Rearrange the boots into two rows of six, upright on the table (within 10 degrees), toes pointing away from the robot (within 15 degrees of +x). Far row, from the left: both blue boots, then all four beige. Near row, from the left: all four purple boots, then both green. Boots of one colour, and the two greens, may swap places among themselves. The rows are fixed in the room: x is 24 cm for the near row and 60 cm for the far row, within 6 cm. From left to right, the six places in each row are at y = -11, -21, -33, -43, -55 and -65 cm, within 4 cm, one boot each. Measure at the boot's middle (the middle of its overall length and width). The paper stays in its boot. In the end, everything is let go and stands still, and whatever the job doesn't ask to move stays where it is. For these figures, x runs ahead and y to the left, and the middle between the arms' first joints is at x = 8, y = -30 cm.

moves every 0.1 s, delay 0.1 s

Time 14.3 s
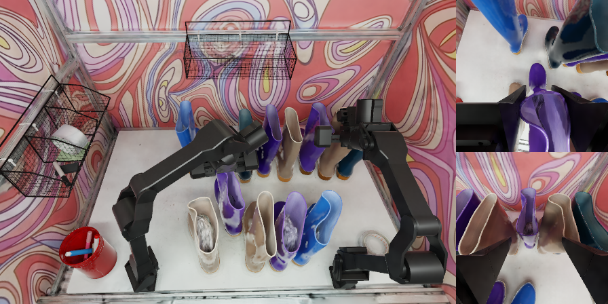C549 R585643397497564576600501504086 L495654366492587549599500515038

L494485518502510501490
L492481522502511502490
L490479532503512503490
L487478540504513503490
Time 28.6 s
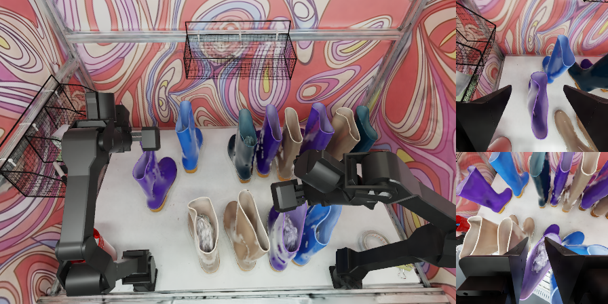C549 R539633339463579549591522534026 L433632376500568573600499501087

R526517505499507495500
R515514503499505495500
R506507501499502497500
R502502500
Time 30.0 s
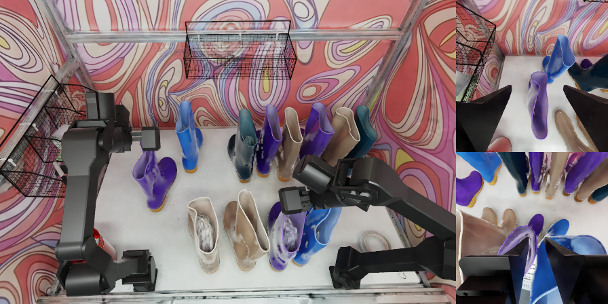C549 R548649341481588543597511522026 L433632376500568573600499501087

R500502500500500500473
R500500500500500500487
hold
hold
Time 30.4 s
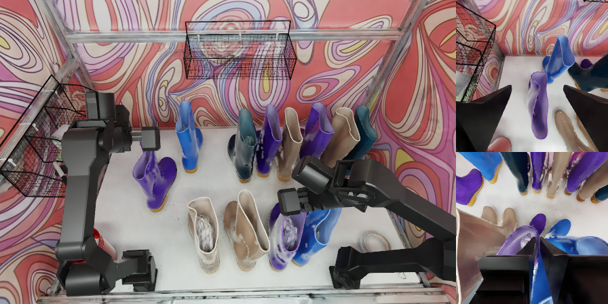C549 R548650341480589542597511523005 L433632376500568573600499501087

hold
R500496500500500501496
R500492500499500503496
R500488500499500505496
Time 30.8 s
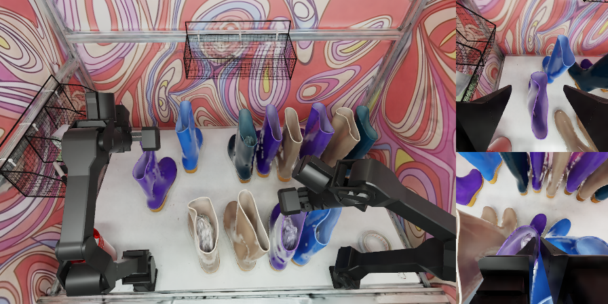C549 R548650341480589541597512522004 L433632376500568573600499501087

R500487500499500505500
R499491500500500503500
R499495500
R499498500
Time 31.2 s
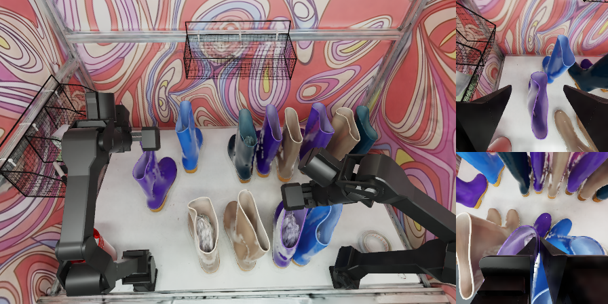C549 R548646341476588540596516522003 L433632376500568573600499501087

hold
hold
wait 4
R498499498500499501497
R497498497500499503497
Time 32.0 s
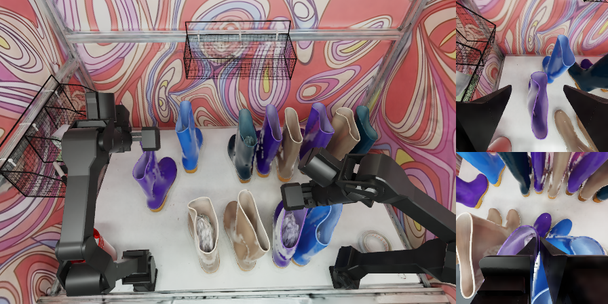C549 R548646341476588540596516522003 L433632376500568573600499501087

R493497494499497504497
R491495492498495505497
R488496488498490504497
R486497486499487503497
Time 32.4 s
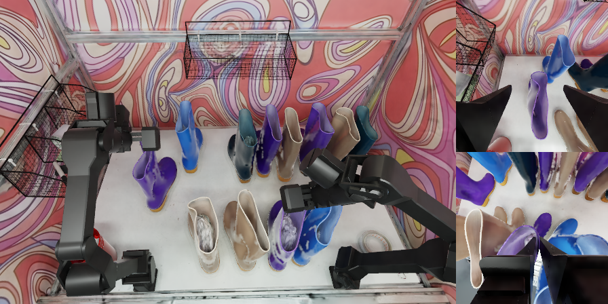C549 R545645339469587538594522527003 L433632376500568573600499501087

R486506486500486500497
R488512488500487499497
R494515493500492499497
R499513498
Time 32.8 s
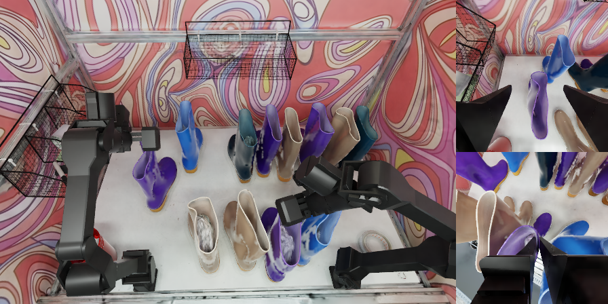C549 R540647333462587531588523543003 L433632376500568573600499501087

R500508500500501500524
R500504500500501500524
R500500500500500500520
R501501500
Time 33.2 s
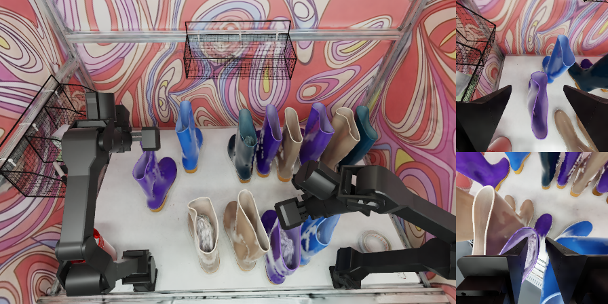C549 R539649333461587531587524543028 L433632376500568573600499501087

R501502500
R501502499
R500501500
hold
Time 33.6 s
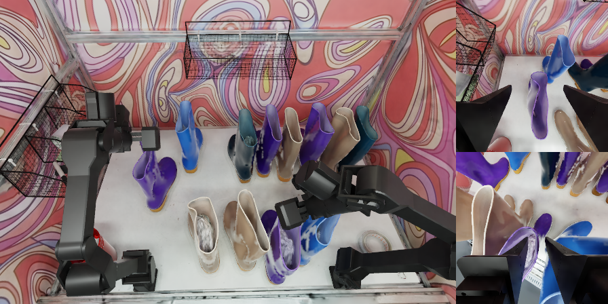C549 R540650333462587531587523543028 L433632376500568573600499501087

hold
hold
hold
R502494500
R504488499
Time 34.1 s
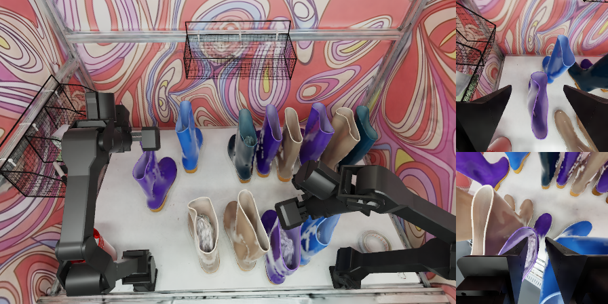C549 R540649333462587531587523543028 L433632376500568573600499501087

R506478498501500501500
R507473498502500501500
R515473504507502504540
R523477511511504506540
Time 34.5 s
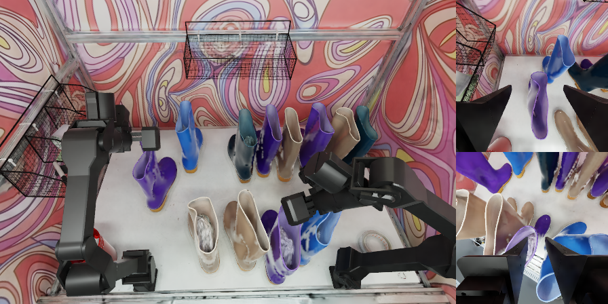C549 R542641333460586533587524543035 L433632376500568573600499501087

R537485518513509504531
R547490521515513500509
R545502518510514494500
R538510515505513490500
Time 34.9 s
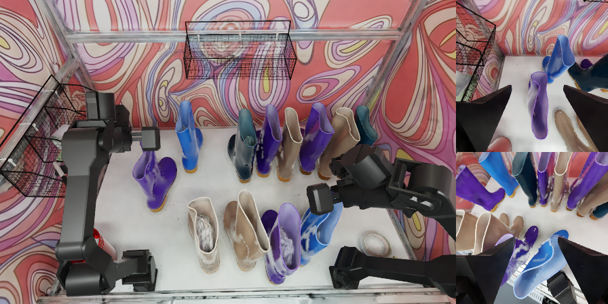C549 R558634339463577553591519535072 L433632376500568573600499501087

R525512510501510491500
R515510506499506494500
R507505503499503497500
R503502501
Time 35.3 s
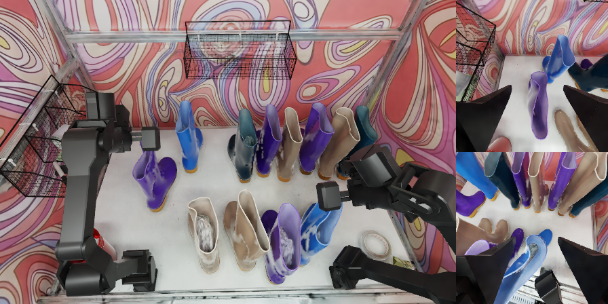C549 R567638343477578558596510525072 L433632376500568573600499501087

hold
hold
hold
hold
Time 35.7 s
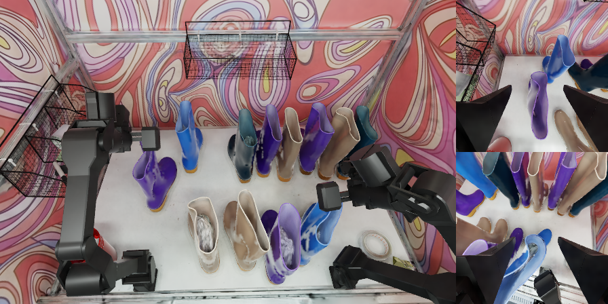C549 R568638343478578558596509525072 L433632376500568573600499501087

R501505501498500499500
R501510501496500497500
R499517502496500497500
R497520503496500498500
R498521504
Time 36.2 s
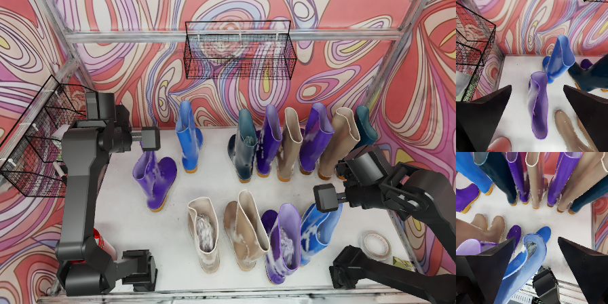C549 R568643343481582554597507524072 L433632376500568573600499501087

R498521504
R498517503
R499512502
R500506501501499500460
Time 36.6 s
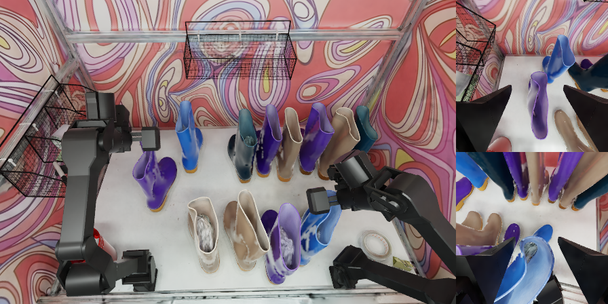C549 R566651345482583552597507523072 L433632376500568573600499501087

R499502500500499500460
R500500500500500500460
R500500500500500500461
R500500500500500500462
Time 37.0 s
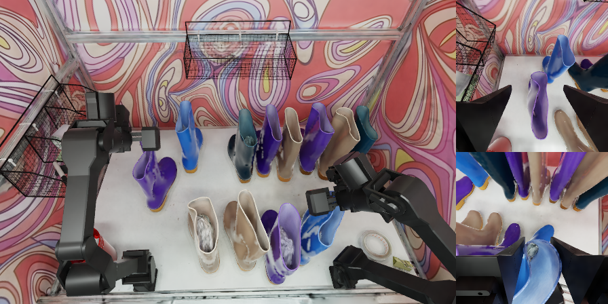C549 R566652345481583552597507525039 L433632376500568573600499501087

R500500500500500500462
R500500500500500500462
R500495501
R500492500
R500488500
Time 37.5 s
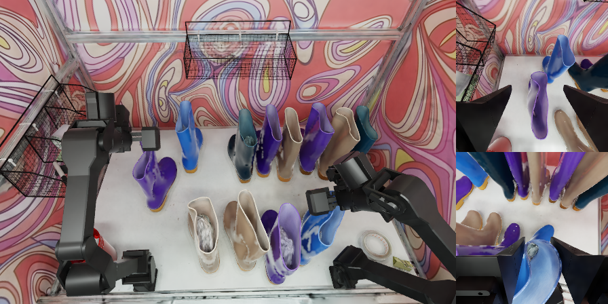C549 R566652345482584552597506524039 L433632376500568573600499501087

R500487500
R500491500
R499495500
hold
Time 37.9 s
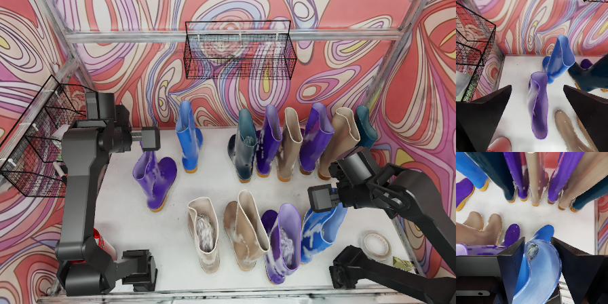C549 R567648345482584552597506524039 L433632376500568573600499501087

hold
hold
R499498500
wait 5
R501497504499503499490
R501494509499505499490
R503488520500509499490
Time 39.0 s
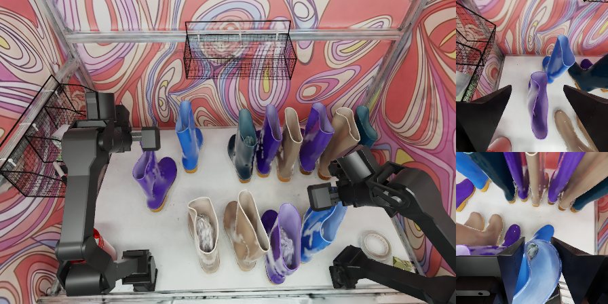C549 R566647346483584552597506523039 L433632376500568573600499501087

R506484528500512498490
R508482541500518498490
R508483550501523498490
R505492548501525499490
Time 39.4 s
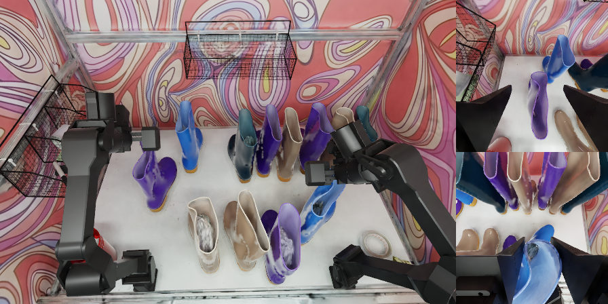C549 R569642357493584553600504507039 L433632376500568573600499501087

R502500544501525500490
R498510534500523501490
R495516526500521501490
R493521515499514501490
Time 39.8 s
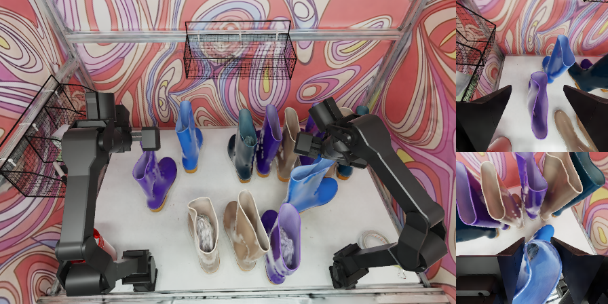C549 R571642376512584553596503473039 L433632376500568573600499501087

R494524508499509501490
R497520503500504500490
R499515501
R500507500500500500536
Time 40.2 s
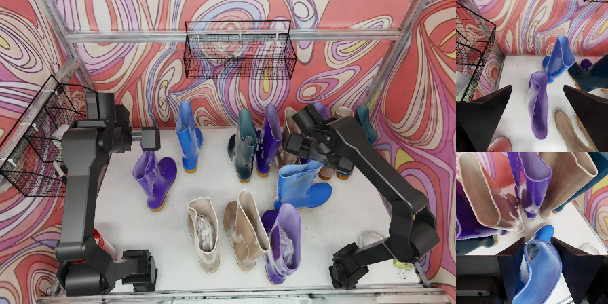C549 R568651380520584550591504459038 L433632376500568573600499501087

R501502499500500500536
R501499500500500500533
R500500500500500500512
hold
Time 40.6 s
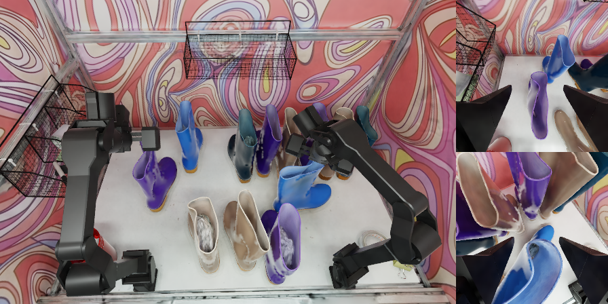C549 R569651380519584551591505458075 L433632376500568573600499501087

R500502499
hold
hold
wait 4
R500494499 L508499500499502500475
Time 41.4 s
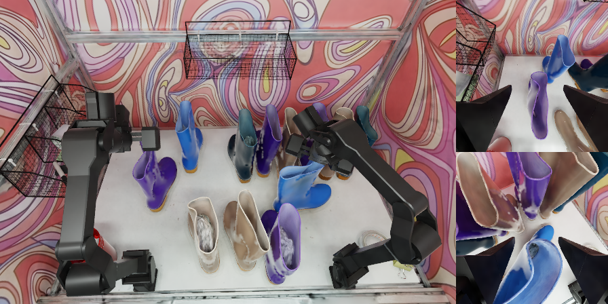C549 R569652380520584551591504458074 L433632376500568573600499501087

R500487497 L516499499499506500475
R499477495499500500500 L533499496498513500490
R498472494 L546498494498517500509
R504468495501497501512 L563497491498523500500
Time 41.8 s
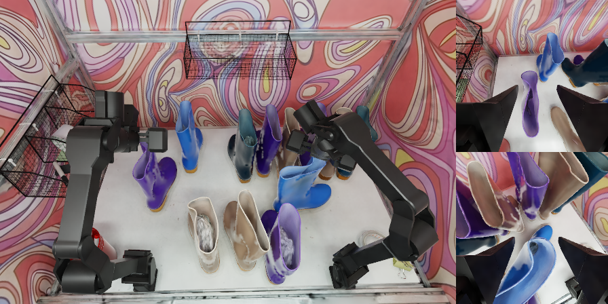C549 R568645379519584550591504459074 L442632375509569572599499489063

R510467497504494501512 L571497491498527500500
R522472501506490500506 L576496489499528500500
R530477503508487499500 L575496489499526500500
R536484505508487496500 L576496488500525499500
